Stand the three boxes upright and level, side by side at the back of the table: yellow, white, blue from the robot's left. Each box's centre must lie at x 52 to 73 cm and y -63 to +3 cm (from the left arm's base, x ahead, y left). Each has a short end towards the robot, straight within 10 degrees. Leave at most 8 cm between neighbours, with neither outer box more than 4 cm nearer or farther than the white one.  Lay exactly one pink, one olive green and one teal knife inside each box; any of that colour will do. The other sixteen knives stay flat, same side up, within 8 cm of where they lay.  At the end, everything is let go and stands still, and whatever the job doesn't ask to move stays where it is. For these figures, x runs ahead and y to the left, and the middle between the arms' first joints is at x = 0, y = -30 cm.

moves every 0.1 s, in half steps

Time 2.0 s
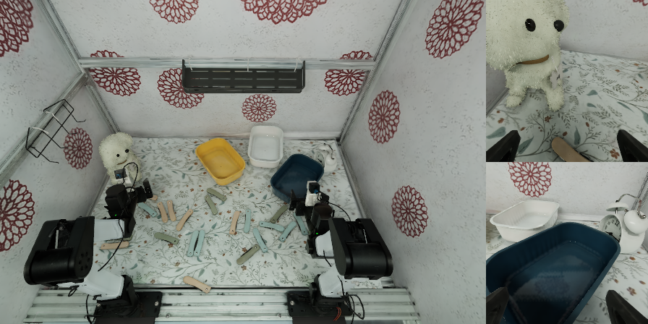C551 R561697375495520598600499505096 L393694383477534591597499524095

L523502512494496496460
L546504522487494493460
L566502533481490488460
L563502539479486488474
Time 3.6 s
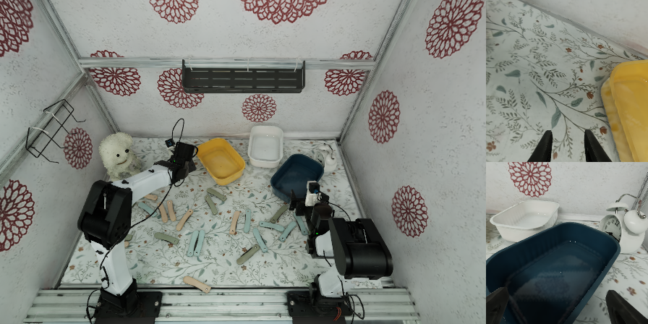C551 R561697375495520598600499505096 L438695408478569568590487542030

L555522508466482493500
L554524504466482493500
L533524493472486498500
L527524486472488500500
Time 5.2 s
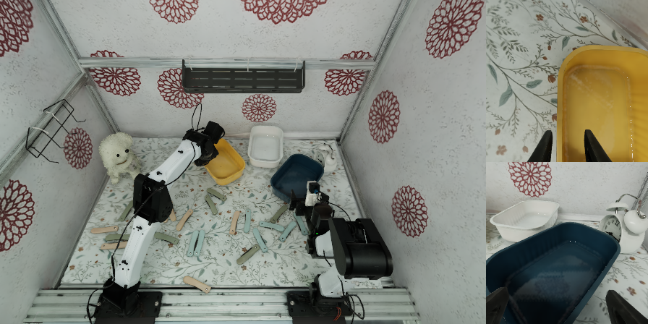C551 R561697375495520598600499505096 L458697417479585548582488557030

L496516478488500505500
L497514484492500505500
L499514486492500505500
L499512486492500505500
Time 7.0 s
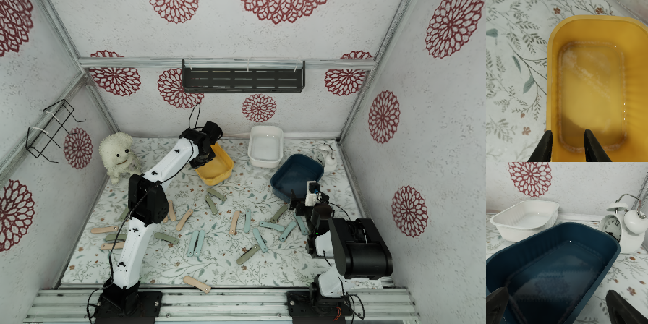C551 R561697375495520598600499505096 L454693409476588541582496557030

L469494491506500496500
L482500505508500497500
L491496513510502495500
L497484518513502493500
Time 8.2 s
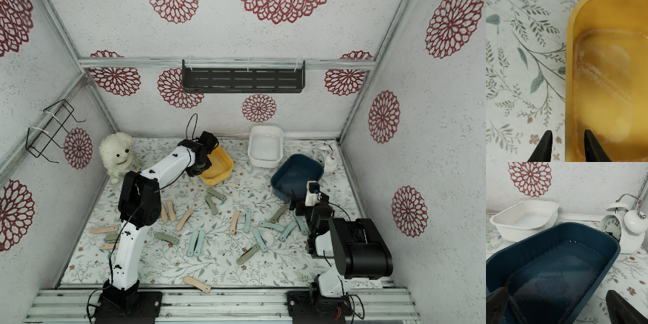C551 R561697375495520598600499505096 L450703407475588540582497558030

L495464512510500495500
L493464511508500495500
L495464512508500495500
L495466510508500495500
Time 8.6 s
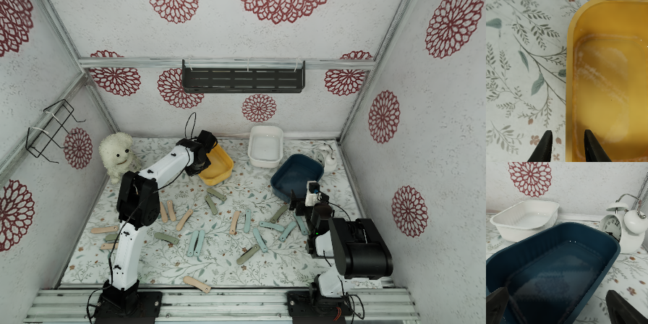C551 R561697375495520598600499505096 L449701407476588541581495558030

L499474508506502496500
L504488504
hold
L502508500
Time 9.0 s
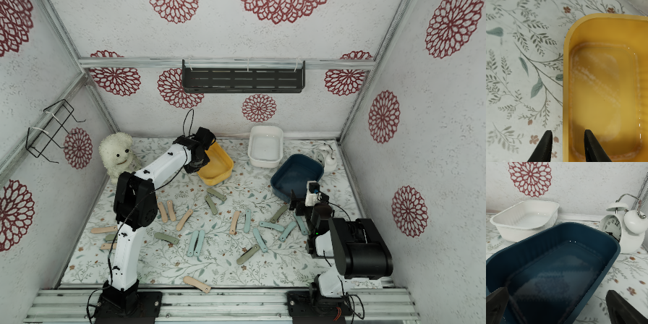C551 R561697375495520598600499505096 L449698408477587544582492557030

L502508500
L500508500
L500508500
L500508500
L500506500
L500506500
L500506500
L500506500
L493520507
L487534515500498500500
L484550519
L483568517
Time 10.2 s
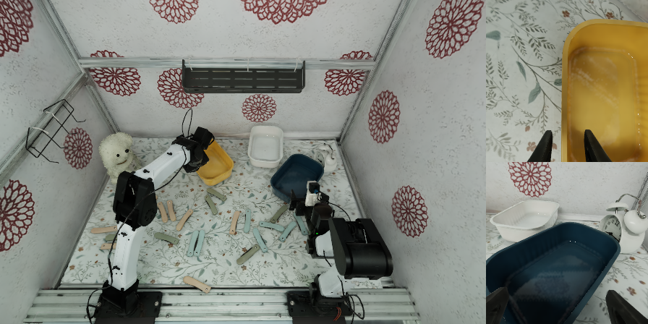C551 R561697375495520598600499505096 L448700410478586545581491558030

L489570509
L496562506
L500540504
L500526504
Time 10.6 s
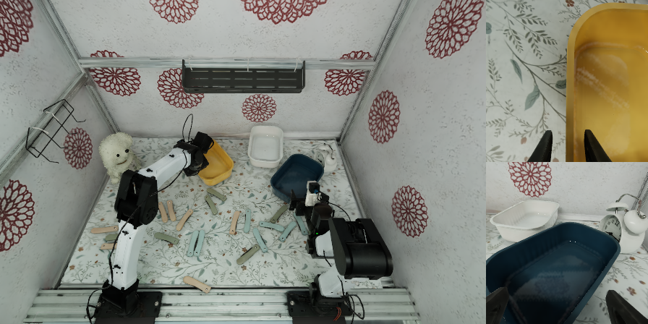C551 R561697375495520598600499505096 L447706411478587545581491558030

L500520502
L498520500
L496522498
L496522496
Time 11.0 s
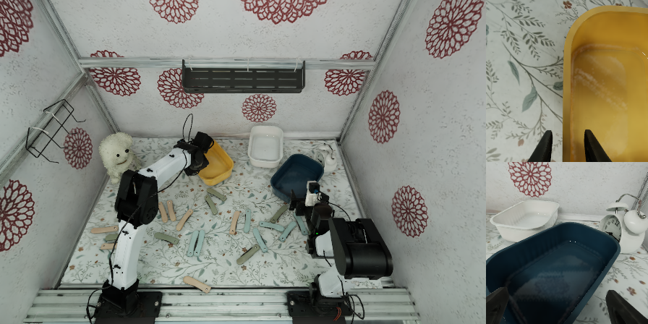C551 R561697375495520598600499505096 L447706412478586545581491557030

L496520496
L496514496
L498506498498498502470
L500502500498498500470
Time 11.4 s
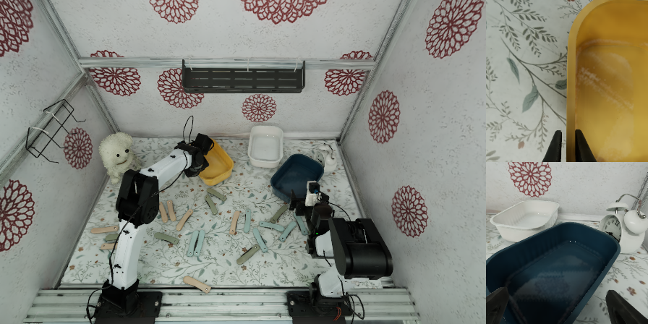C551 R561697375495520598600499505096 L447708411477587544581492558009

L500500500500498500488
L500498500498500500495
L500498500498500502495
L500498500500500502495
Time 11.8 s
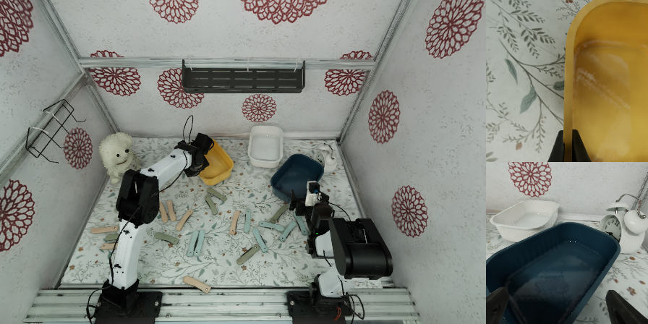C551 R561697375495520598600499505096 L447708412478587544581491558005

R494500526492502501460 L490484499500502502495
R490502551484502503460 L482468499500504502495
R482500573478504504460 L472454500500516502495
R482508577473506506473 L462442499500526502495
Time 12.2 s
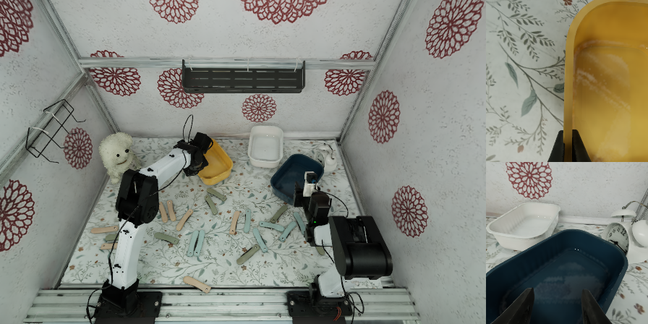C551 R559693384495523597600499505041 L445708412479587544583492555005

R482526571465508505483 L452436498500534500495
R487540567459508507500 L452432498502540500495
R487542565457508507500 L458436503506544498495
R485538565459508507500 L463440509508546497495
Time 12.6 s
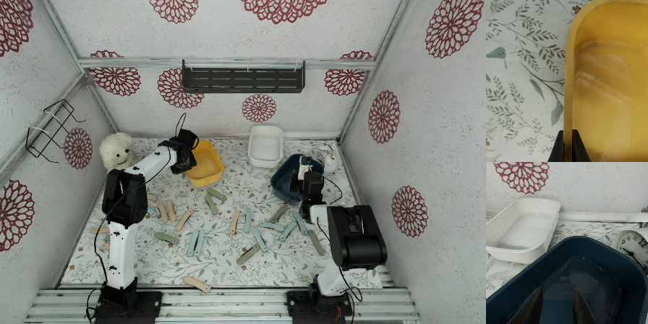C551 R556693398497535593600502503031 L435705411484589542591497542005

R483538565459508505500 L467444513512548495495
R481538563459508505500 L466446517514548495495
R483538563459508505500 L466446517514548495495
R483536561461508505500 L466446519516548495495
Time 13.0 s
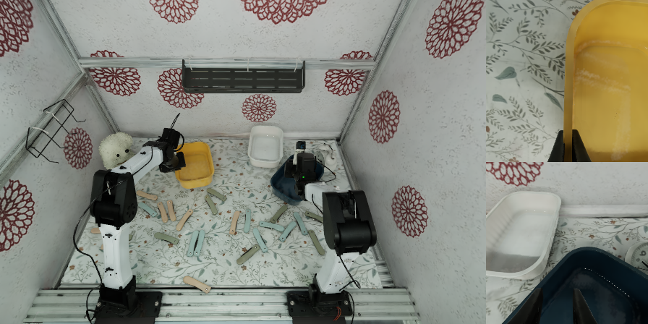C551 R553694411498548587600505500031 L427705411493590542597496524005

R481536559461508505500 L470446518516548495495
R481536559459508505500 L471446516516546495495
R479536559459508505500 L487444513516536495495
R480536555459508505500 L501444512516528495495
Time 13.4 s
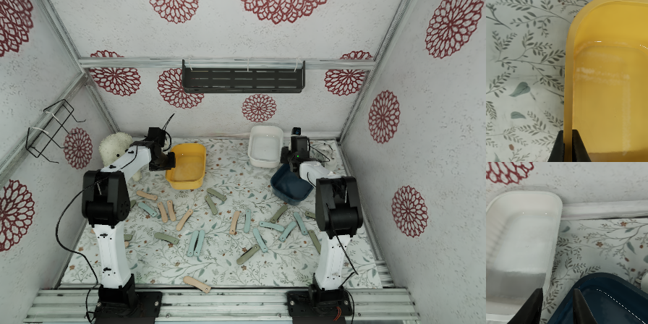C551 R551694425499560580600507496031 L419705412501591542600495508005

R486538527468508503500 L513444511516518495495
R487540517468506503500 L515444509516514495495
R489540515468506501500 L515444509516510495495
R486528529474506502500 L515444511516508495495
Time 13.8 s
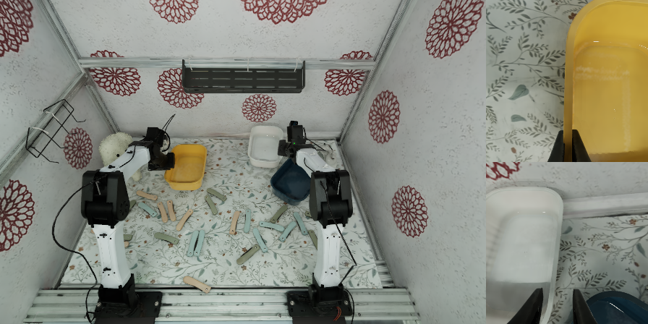C551 R549695432499568573599509493031 L420705412503591542600495503005

R487528517478504502500 L513444511516506495495
R488530505478504500500 L513444511516504495495
R490530503480504500500 L511448509516504495495
R489526507482502501500 L509458511514502497495
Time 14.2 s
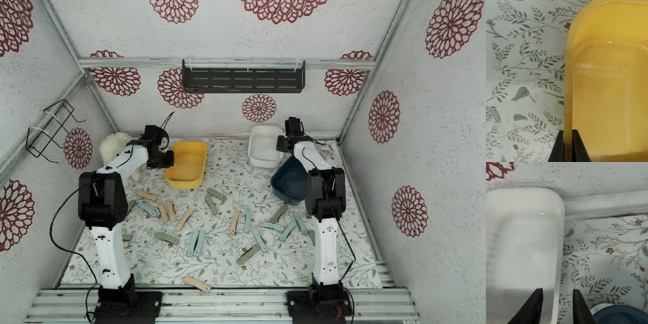C551 R548696436500573569599509491031 L420700412505588546600493502005

R489524507484502501500 L505478508508502497495
R489524507484502501500 L503496508
R490524505486502501500 L500506504
R488524505486502501500 L500506502
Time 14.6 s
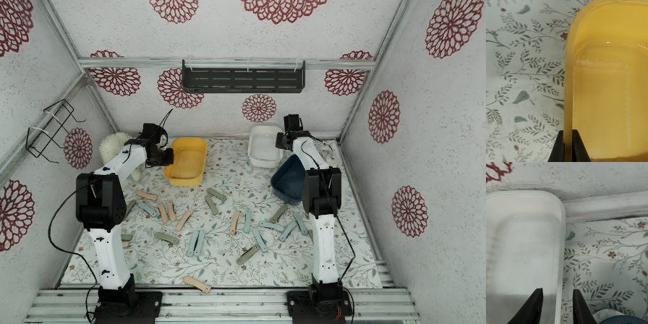C551 R548696439500575566599509490031 L421697413507587549600492501005

R490526499486502501500 L500508502
R488524495488502501500 L500506502
R491524491490502499500 L500506502
R491522491492500499500 L500506502
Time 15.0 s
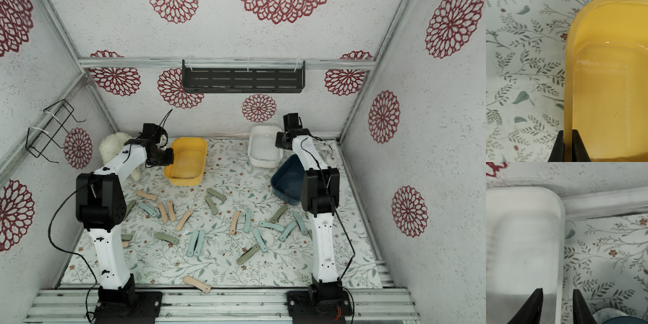C551 R548697439500577564599509489031 L421697413507587549600492501005

R490518495 L500506502
R490518497 L500506502
R492516497 L500506502
R496510498 L500506502
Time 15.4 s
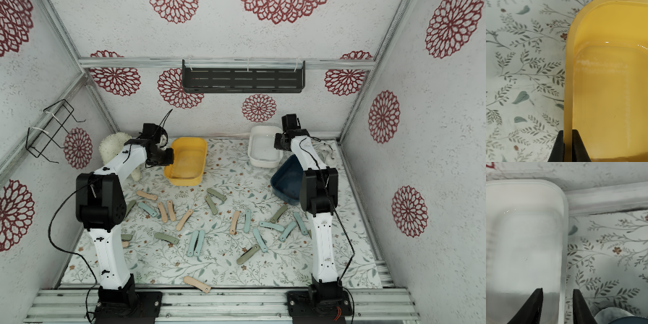C551 R546699439500578562599509490031 L421697413507587549600492501005

R500504500 L500506502
L500504502
hold
hold
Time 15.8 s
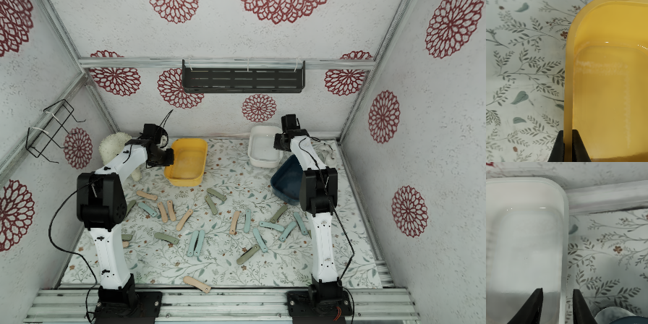C551 R546699439500579562599508489031 L421698413507587548600492501005

hold
hold
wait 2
R501512512 L500512500
R502526524 L500522500
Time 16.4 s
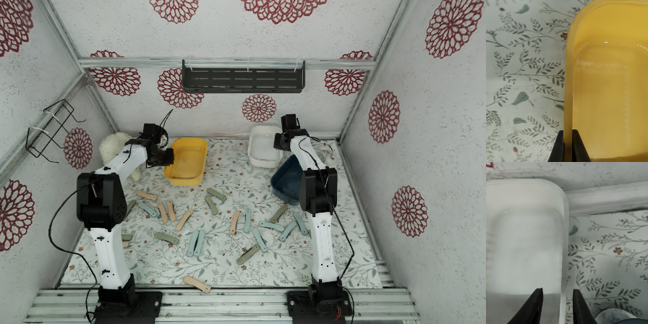C551 R546699440500578563599508489031 L421698414507587549600492501005

R504542528 L500534500
R506556525498502500500 L498546498
R507550513 L498556494
R507534511 L499558492
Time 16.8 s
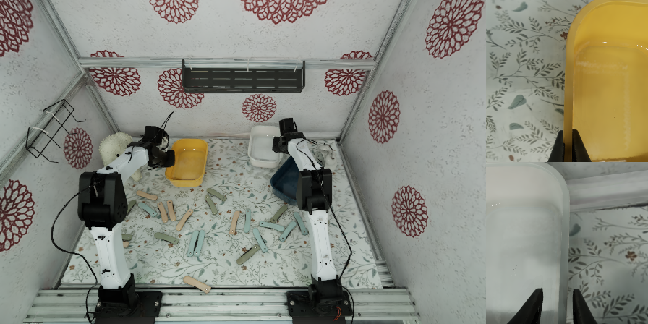C551 R546708443500580560599508489031 L421702415507587549600492501005

R505510510 L501552492
R507502509 L500548494
R508506505 L500534496
R508508501 L498526496
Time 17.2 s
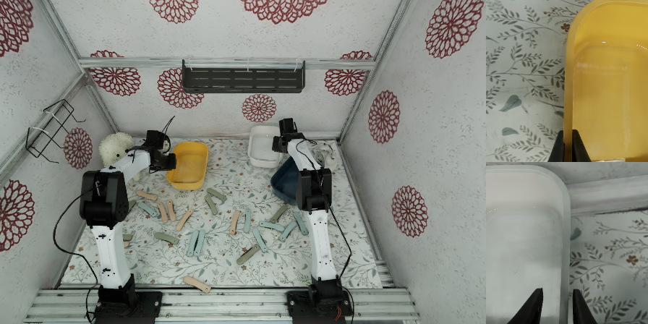C551 R546708444500578562599508489031 L421707415507587549600492501005

R508508501 L498518494
R508510499 L499518490
R506508498 L501518490
R504504498 L501516490
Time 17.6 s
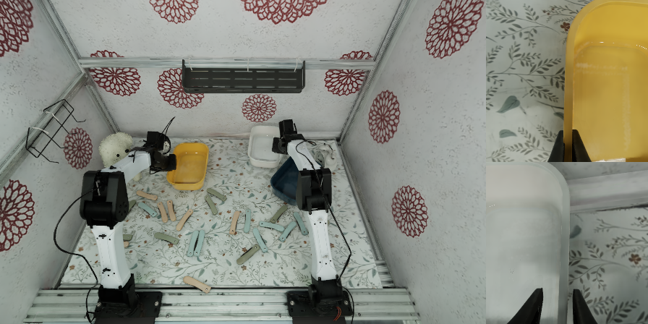C551 R546710443500579562599508489031 L421708415507586550600491501005

R502496502502500500469 L499510492498500502527
R500492502502500500469 L497510492498500502527
R500494500502500500488 L497506492498500502520
R502496498
